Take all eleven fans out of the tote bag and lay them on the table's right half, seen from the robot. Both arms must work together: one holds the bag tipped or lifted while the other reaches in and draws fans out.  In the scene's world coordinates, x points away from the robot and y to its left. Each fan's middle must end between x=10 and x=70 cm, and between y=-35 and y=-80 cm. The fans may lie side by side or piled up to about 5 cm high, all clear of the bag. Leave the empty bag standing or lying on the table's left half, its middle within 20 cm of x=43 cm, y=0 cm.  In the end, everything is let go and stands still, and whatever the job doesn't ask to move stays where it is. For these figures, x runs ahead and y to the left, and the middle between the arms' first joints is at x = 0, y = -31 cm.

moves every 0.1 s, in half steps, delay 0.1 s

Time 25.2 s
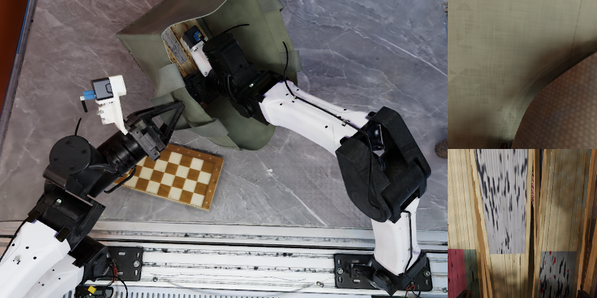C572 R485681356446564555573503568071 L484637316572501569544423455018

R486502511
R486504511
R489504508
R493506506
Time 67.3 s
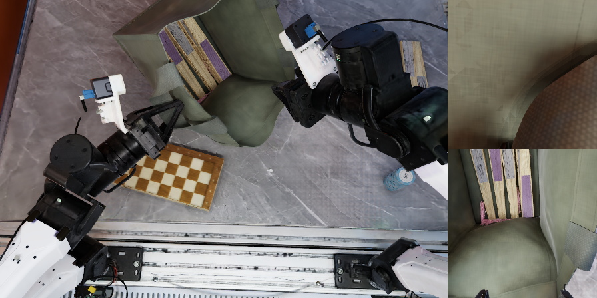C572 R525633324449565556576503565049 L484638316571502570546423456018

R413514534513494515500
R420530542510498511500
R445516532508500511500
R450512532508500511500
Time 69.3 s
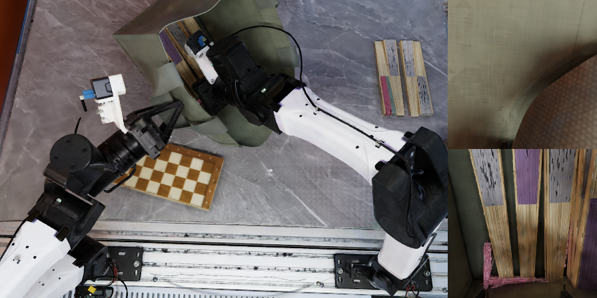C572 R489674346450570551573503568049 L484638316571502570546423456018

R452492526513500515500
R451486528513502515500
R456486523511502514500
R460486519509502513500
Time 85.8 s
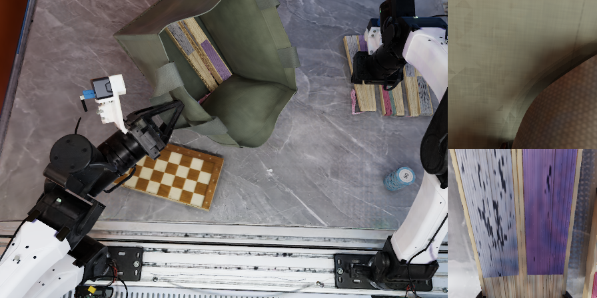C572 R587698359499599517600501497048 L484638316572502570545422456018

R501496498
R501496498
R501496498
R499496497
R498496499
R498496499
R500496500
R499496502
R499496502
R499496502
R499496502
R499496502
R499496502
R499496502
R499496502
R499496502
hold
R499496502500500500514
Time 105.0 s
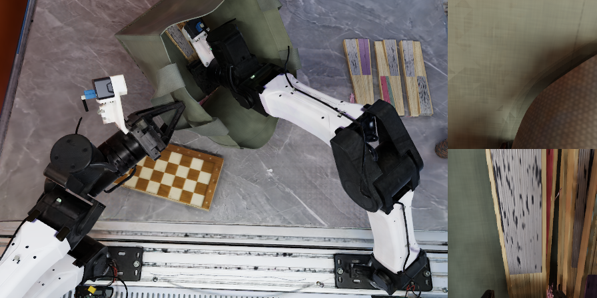C572 R485679363444560557573504568041 L484638316572503569545423456018

R494536508495500496500
R498536504494500495500
R500526500495500496500
R501510498
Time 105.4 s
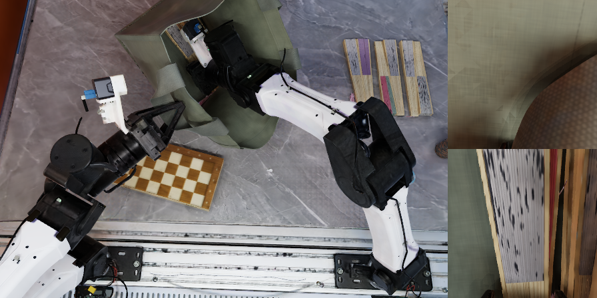C572 R484684364445563555573504568041 L484638316572503569545423456018

hold
R500496500
hold
hold
hold
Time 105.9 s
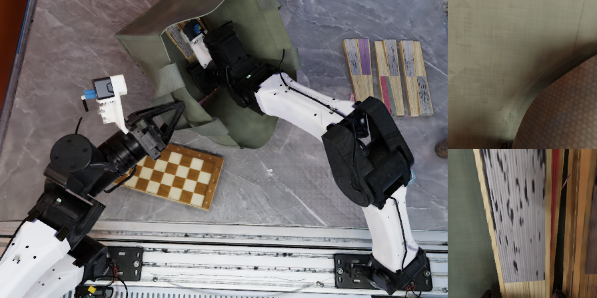C572 R484684364445563555573504568041 L484638316572503569545423456018

hold
R500498500500500500460
R500498500500500500460
R500498500499500502477
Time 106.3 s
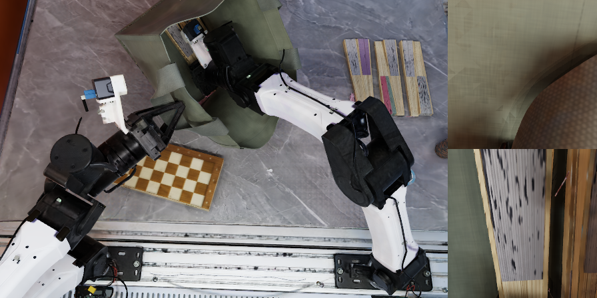C572 R484684364445563555573504568024 L484638316572503569545423456018

R500498500499500502477
R500498500500500500477
R505482494
R510466487
R517450482
R523434475
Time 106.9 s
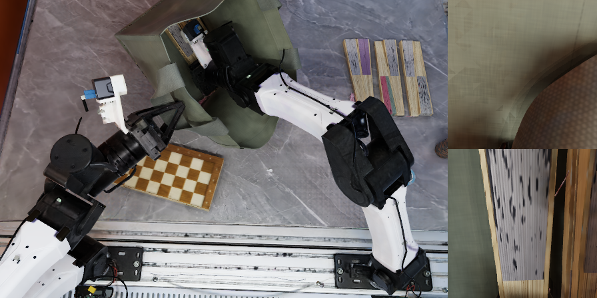C572 R485684363445563555573504568024 L484638316572503569545422456018

R522440477
R515456483
R510476487
R508486488
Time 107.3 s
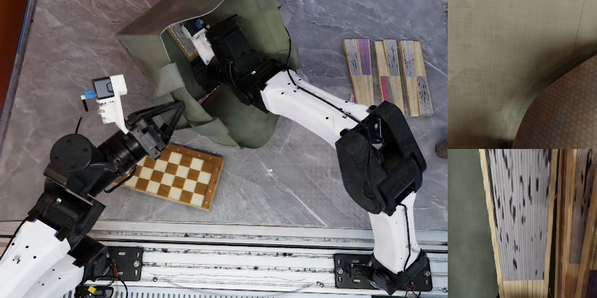C572 R486678362446563555573504568024 L484638316572503569545422456018

R507484490
R507484490
R506482492
R505482494
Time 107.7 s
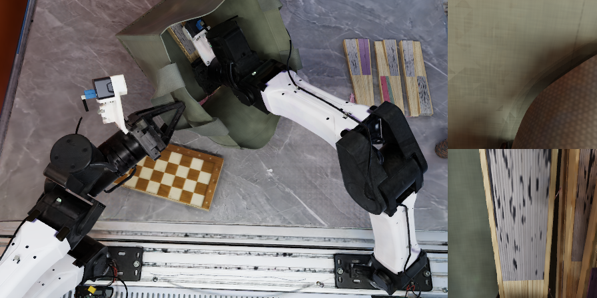C572 R487678361446564555573504568024 L484638316573502568544422455018

R501482498
R500482500
R497482501 L496500503
R497482501 L496502503
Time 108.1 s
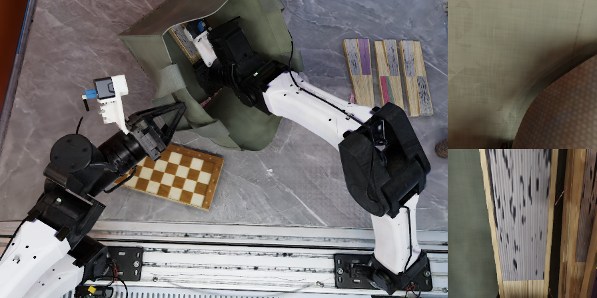C572 R487678360446564554573504568024 L485637315574502568544422455018

R497486501 L496502503
R496490503 L496504503
R496492503 L496506503
R496494503 L496508503
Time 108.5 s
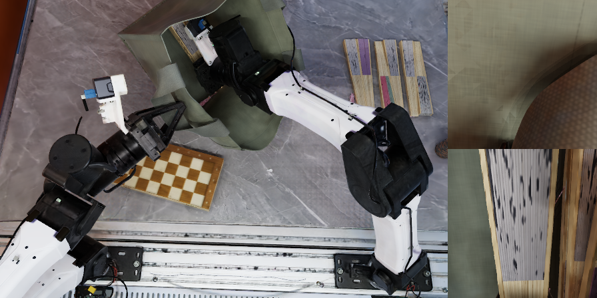C572 R488677360446564555573504568024 L485637315573502568543422455018

R496494503 L496508503
R496494503 L496508503
R496494503 L496506503
R496494503 L496508503
R496494503 L496506503
R496496503 L496506503
R496496503 L498506504
R498496504 L498506504
R499496502 L498506504
L499506502
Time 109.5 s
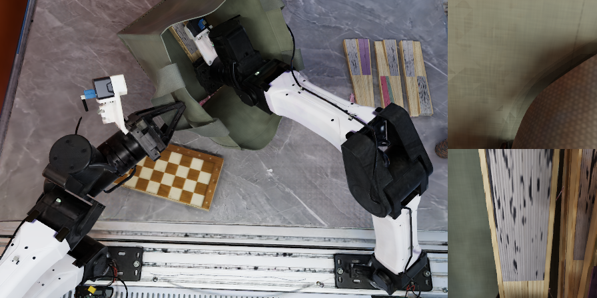C572 R487676360445563555573504568024 L485637315573502568544422455018

L499504502
L499504502
L499504502
hold
R495494497494514508490
R489492495488526516490
R484488492482538525490
R477484487479542530490
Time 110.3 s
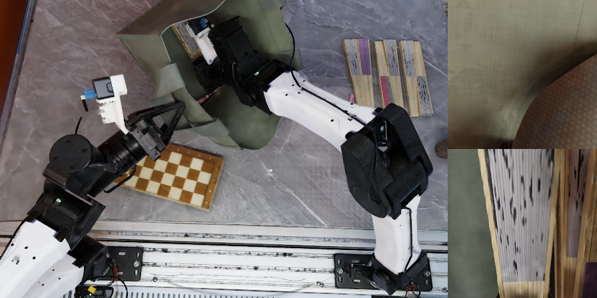C572 R487676361447563557578510562024 L484638316572503569545423455018

R475480482478546532490
R484490483475548530490 L505496494500506496490
R499496479470550526490 L510494487498510495490
R513494473468550525490 L516494485499512493490
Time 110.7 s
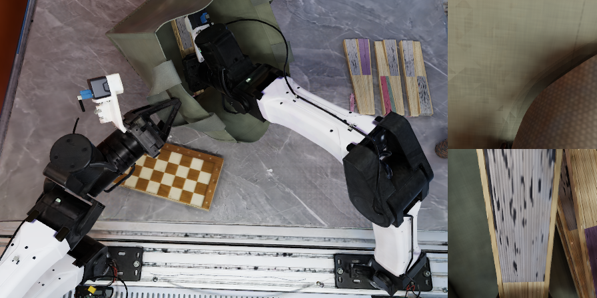C572 R482669357447559561585529545024 L482638318568503573549424457018

R538470452469538514490 L516494485499512493490
R558448434473526505490 L516494485498512495490
R578442420476512495490 L513492486498512495490
R586452412476504489490 L513492486498512495490
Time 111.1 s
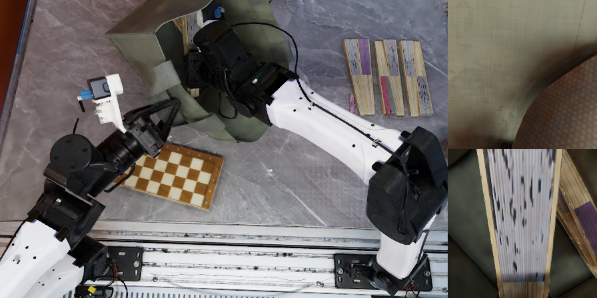C572 R488655348450562561586541529024 L482638318568503573549424457018

R580476420480494482490 L513494486498510495490
R572498432482486478490 L512496488499510497490
R564514440486478473490 L509496491500508500490
R548534459488482474490 L504498495
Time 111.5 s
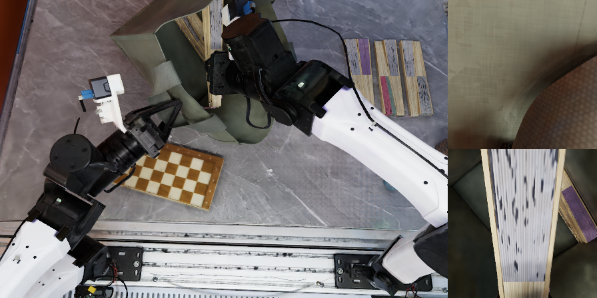C572 R500642337450566556587540530024 L483638317571503570546422457018

R556522447489478473490
R568506435489476473490
R580478425490480475490
R587458424490486480490 L498496504
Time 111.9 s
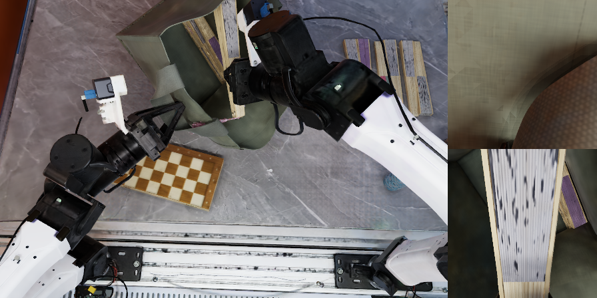C572 R509635328450570551586534538024 L484638316573503568545422455018

R583468442487494481490 L496496505
R581488461483498479490 L496496505
R582514472481502475490 L496496505
R556540484480500477490 L498496504
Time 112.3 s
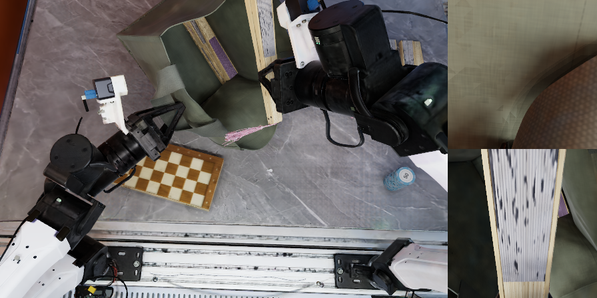C572 R522621321451570552586532539024 L484638316573503568545423455018

R558554499478504476490 L496496503
R564560515479506475490 L496496505
R579560529479510475490 L496496505
R557554525482506478490 L498498504
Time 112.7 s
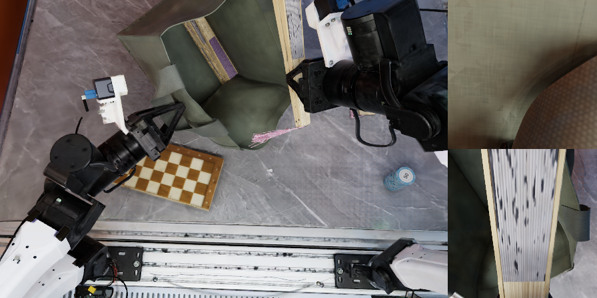C572 R534623321458575551590527533024 L484638316573503568545422455018

R552558525482504478490
R554564530482504478490
R568570539479508475490
R554568535479506479490
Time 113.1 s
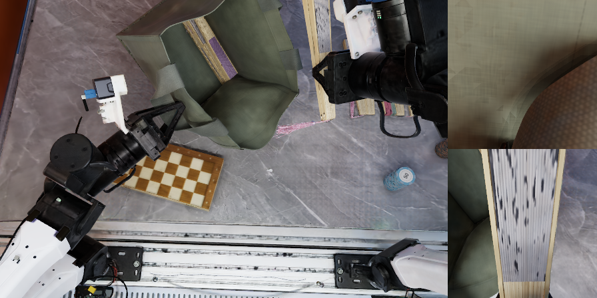C572 R544624325466578552593522528024 L484638316573503568545422456018

R552574536477506478490
R557576538477506478490
R567580545475508477490
R553574538476506480490
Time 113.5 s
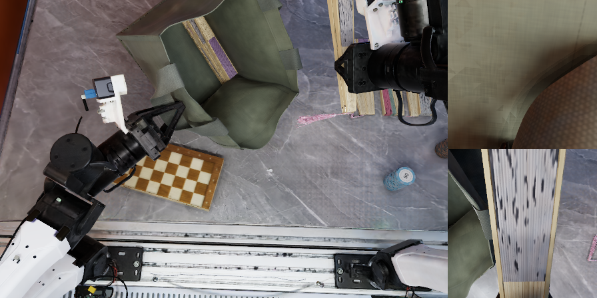C572 R554628330474582551596517521024 L484638316573503568545422456018

R546582537476506480490
R547590540474506481490
R557600549472510480490
R547594542475508484490
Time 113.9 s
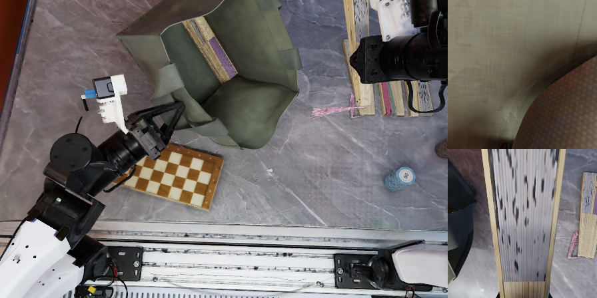C572 R562633335481586548598513516024 L484638316573503568545422456018

R536602541475506484490
R530608543476506486490
R532626550471508486490
R527620541470508488490
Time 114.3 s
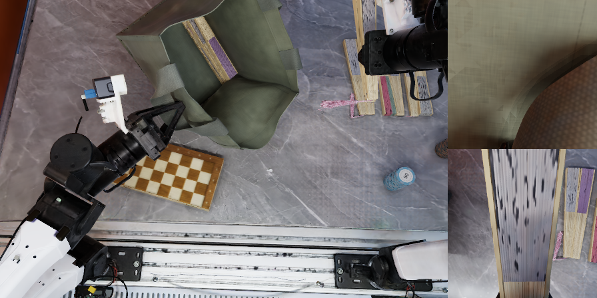C572 R567640341486588545599510512024 L484638316573503568545422456018

R523624540470508488490
R518626537472506489490
R519636540469508490490
R519626531469508490490
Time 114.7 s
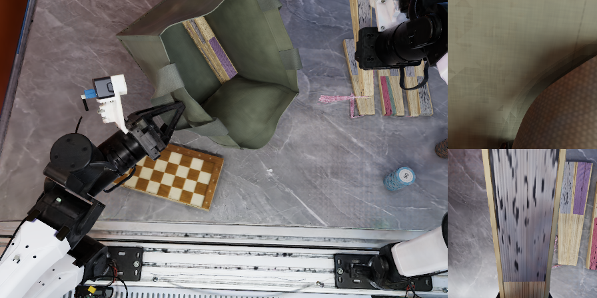C572 R569650347490591540599508509024 L484638316573503568545422456018

R519628529469508490490
R518628528471510491490
R520636534469510490490
R519622525473510492490
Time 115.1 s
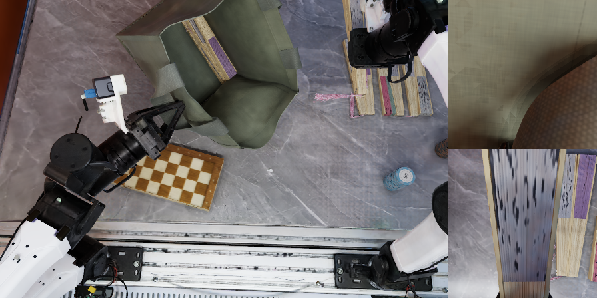C572 R570662353493594533600506506024 L484638316573503569545422456018

R519622525473510492490
R519618525475512493490
R518618524475512493490
R517626515475510493490
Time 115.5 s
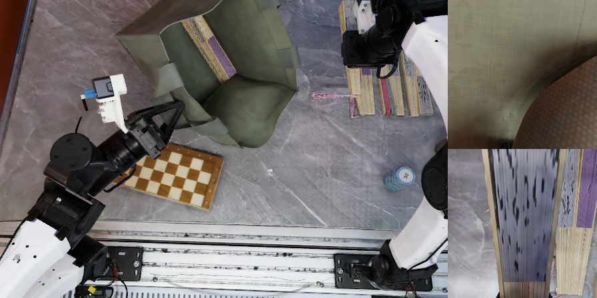C572 R571673358495596528600504502024 L484638316572503569545422456018

R515620505477508492490
R513612500481508493490
R513600491481506493490
R513604482478506494490
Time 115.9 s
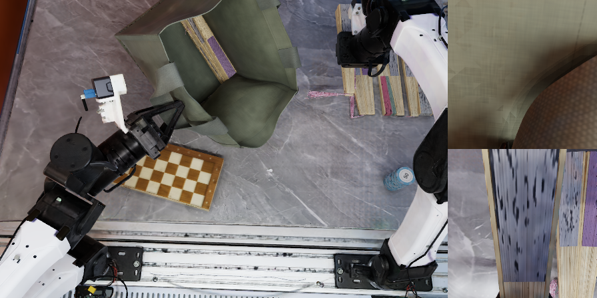C572 R571679362496596528600504501024 L484638316572503569545422456018

R513606477477506493490
R514608476477506493490
R513608473476504495490
R514604471476504495490
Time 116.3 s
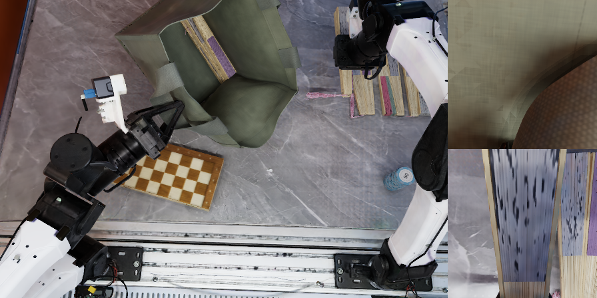C572 R572683362496596528600504500024 L484638316572503569545422456018

R514600471476504495490
R514598471476504495490
R512600470476504495490
R511594468474504494490
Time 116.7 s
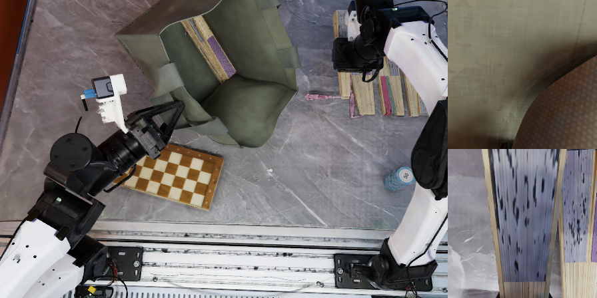C572 R572686363496596528600504500024 L484638316572503569545422456018

R512590466474504494490
R512584466476504495490
R512582466476504495490
R513582464476504495490
